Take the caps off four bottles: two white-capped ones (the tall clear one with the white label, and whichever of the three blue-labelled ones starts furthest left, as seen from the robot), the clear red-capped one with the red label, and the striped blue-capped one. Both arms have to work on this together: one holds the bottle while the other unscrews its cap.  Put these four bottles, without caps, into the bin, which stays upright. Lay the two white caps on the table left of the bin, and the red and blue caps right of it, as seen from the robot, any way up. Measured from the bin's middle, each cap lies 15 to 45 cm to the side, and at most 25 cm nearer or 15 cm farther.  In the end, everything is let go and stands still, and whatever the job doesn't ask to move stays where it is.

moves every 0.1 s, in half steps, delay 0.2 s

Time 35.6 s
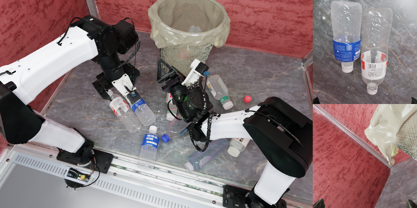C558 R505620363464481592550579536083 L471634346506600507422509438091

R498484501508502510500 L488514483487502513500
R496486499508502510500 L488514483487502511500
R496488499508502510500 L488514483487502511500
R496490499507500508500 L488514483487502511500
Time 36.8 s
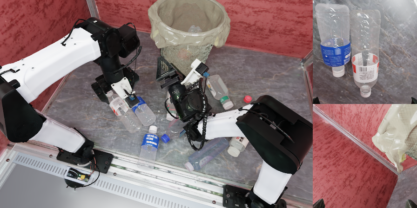C558 R505616363468474591545580539083 L470636344501600502421502439091

R500506500
R500506500
R500506500
R500506500
R500506500
R500506500
R500506500
R500506500
R500506500
R500506500
R500504500 L498508505498500501487
R500504500 L495516510498500501487
R500504500 L488536521494500502492
R500504500 L481554532494500502500
L478566539494500500500
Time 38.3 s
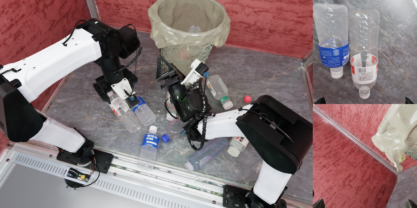C558 R505616363468474591545580539083 L469637344500600501421500439078

L481570543494504500500
L487570541497506497500
L490572539497506497500
L493572530501506496500
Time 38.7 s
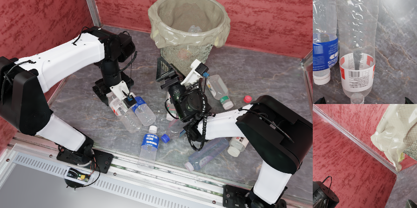C558 R505617363468475591546580539083 L464648348496600495424494436078

L498566526502506495500
L500552519504506494500
L504542518504506494500
L505536513504506494500
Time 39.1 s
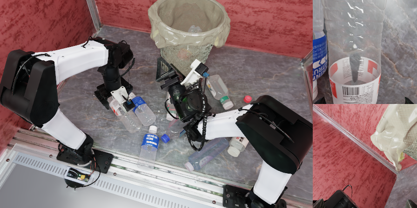C558 R505617363467475591546580539083 L462660350495600492423491436078

L503534509502504495500
L503530508501504496500
L503522508
L505518507
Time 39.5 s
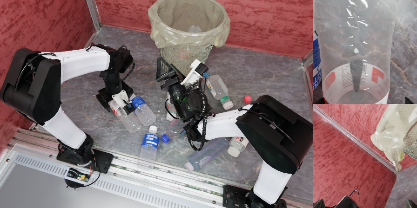C558 R505617363467475591546580539083 L462666351496600493423493437078

L504518505
L501520504
L501516502
L501512502
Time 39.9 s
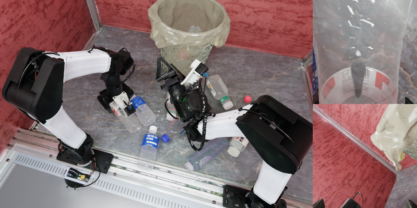C558 R505617363467475591546580539083 L462669351496600494423493437078

L503508501
L501506502
L500506500
hold
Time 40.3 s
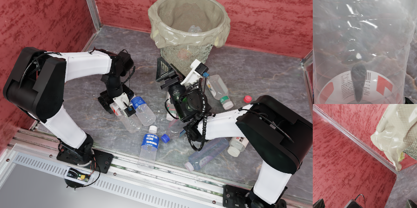C558 R505617363467475591546580539083 L462670352497600494423494437078

hold
hold
hold
hold
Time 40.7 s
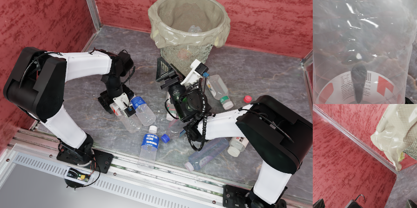C558 R505617363467475591546580539083 L462671352497600494422494437078

hold
hold
hold
hold
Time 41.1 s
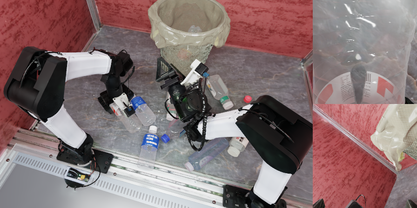C558 R505617363467475591546580539083 L462671352498600494422494438078

L500500500500500500460
L500500500500500500460
L500500500500500500473
L500500500500500500482
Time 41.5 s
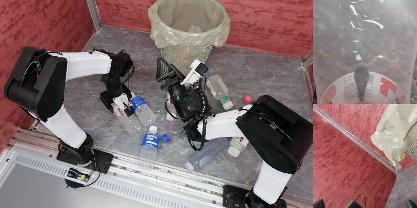C558 R505617363467475591546580539083 L462671352498600494422494438055

L500498500500500500482
L500498500500500500482
L500494500
L500490500
R502500499499500503500 L501462502
R503500497 L502434506
R505500496 L505406509501496497490
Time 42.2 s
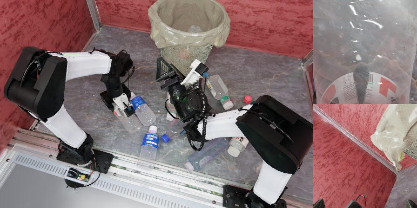C558 R505617363467475591546580539083 L462671351498600493422494438051

R505498496 L507392508502490493490
R505494496498500505500 L502398499498488494490
R507492495498500507500 L502412493492476488490
R509490495498500507500 L506422492488464485490
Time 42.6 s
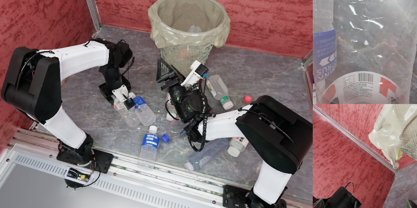C558 R505618363467476591547580538083 L463660354500600495422497437051

R508488493498502507500 L513434494486454479490
R508484493498502507500 L521440499488452477490
R510482492499502509500 L525450504487450475490
R510480492501500508500 L528454507487448475490
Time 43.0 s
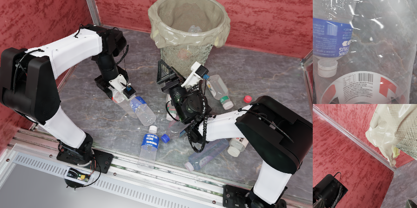C558 R506620363467478592547581537083 L464650355508599491433499426051

R507478491501500508500 L529460511487448475490
R507476491501502508500 L532462512487448475490
R510474492501502510500 L533464516485446474490
R510476492501502510500 L532464521486446473490
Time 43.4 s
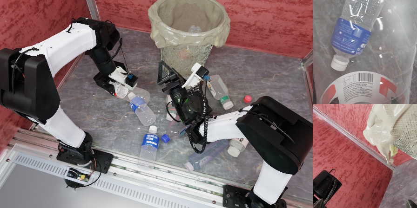C558 R506621362467479592546581536083 L466646357521597489452501412051

R507478491501500510500 L533464522486446473490
R506478492501500510500 L534462526486448473490
R506476492501500510500 L536460532488448470490
R506474492501502510500 L538458536490448470490
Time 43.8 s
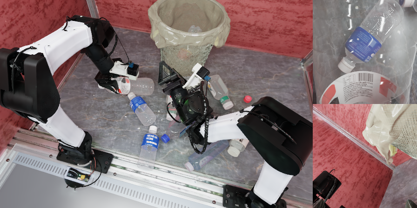C558 R507621362467479592546582535083 L468643358534593488475496403051

R503474490501502510500 L538456538490448470490
R501478491501500510500 L538454538490448470490
R498490494500500506500 L539452539489448468490
R497500499498500505500 L539450539489448468490
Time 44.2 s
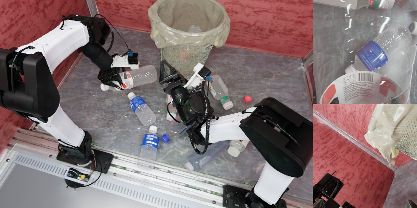C558 R507618361468478592543583535083 L471641361546588491499490401051

R496502499 L539448539489448468490
R491502499499498503500 L538446538489450468490
R489502499499498503500 L536444536488450466490
R487502500 L535444534486450467490
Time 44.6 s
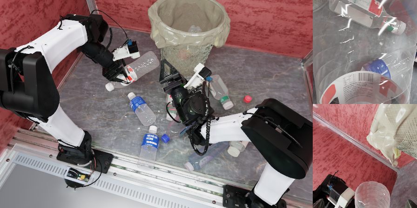C558 R507618360469477592540585534083 L475637366557582496522480404051

R486504503499498504500 L533444535486450465490
R486504503 L534442537486452465490
R485504505499498504500 L533438539486452465490
R483504506 L531436542486454465490
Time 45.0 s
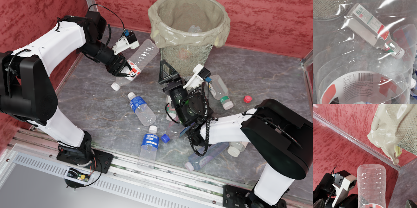C558 R506618360469477592539586534083 L479634369566575503541467415051

R479504507499498504500 L530434543485454463490
R479506507 L529432541487456462490
R477510508498498505500 L529430541487456462490
R479514507 L530426543487458462490
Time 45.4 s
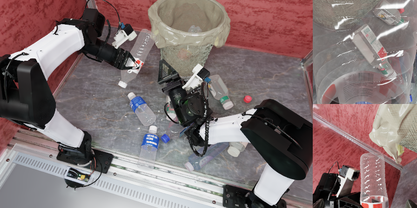C558 R505617359469477592537586535083 L482630373573567511555452431051

R478514510497498503500 L531424546487458462490
R478512510499498503500 L533422546487460462490
R478512510499498503500 L534422543488460460490
R477514508499498503500 L534418543488460460490
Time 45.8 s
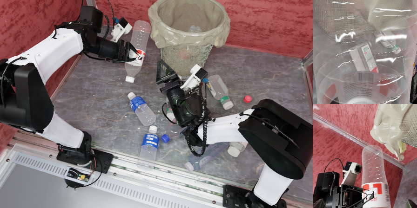C558 R503617359468476592534588534083 L484626378577560521561437452051

R477514508499498503500 L531418542491462461490
R479512507499498504500 L528418543494464464490
R482510508 L521426537500470470490
R484510508 L516430535502472474490
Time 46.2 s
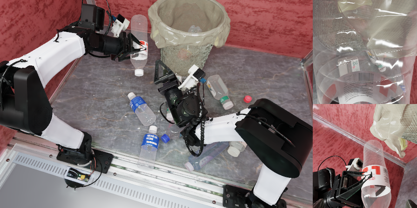C558 R501617359468477592533588534083 L488622383581552528558423474051

R484508508499498503500 L514432529505476477490
R486506507 L514432527507478478490
R486506507 L515434525510480480490
R484508508501498502500 L512436521511482482490
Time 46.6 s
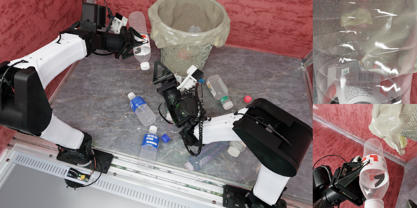C558 R501618359468477592531589533083 L490619386581547534553416489051

R483508506 L512434521513484483490
R485510505 L511434519513484483490
R491506503 L510436516516488486490
R493504505 L508440512517492488490
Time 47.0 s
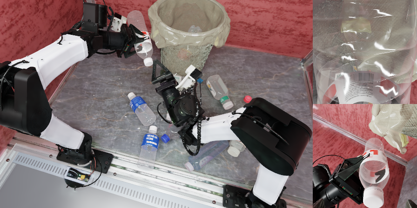C558 R499618360468477592530589533083 L491618388581545538549413497051

R493504505 L505444509520494491490
R493504505 L507444508520496491490
R495504504 L506446506523496492490
L506444506523496492490
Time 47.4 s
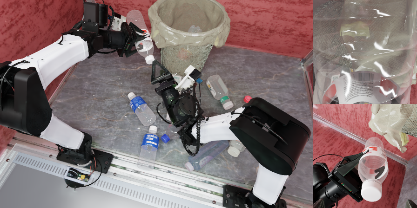C558 R499618360467477592530589533083 L492617389580544540547412501051

L505450507521498493490
L503462508515498495490
L503480508509500497490
L502490506
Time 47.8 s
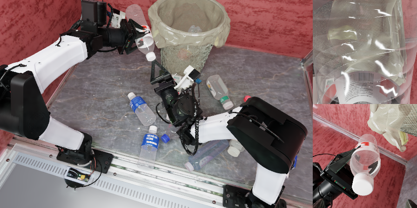C558 R498619360467477592530589533083 L492612389581539544545411495051

L501494502
hold
hold
hold
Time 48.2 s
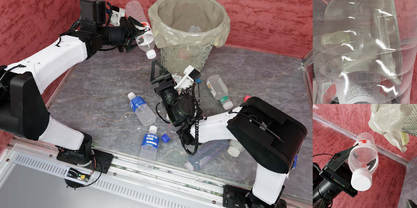C558 R498619360467476592530589534083 L492610390581537545544411493051

R489494512
R479488526
R481490526
R483500529
R487510530494500494500
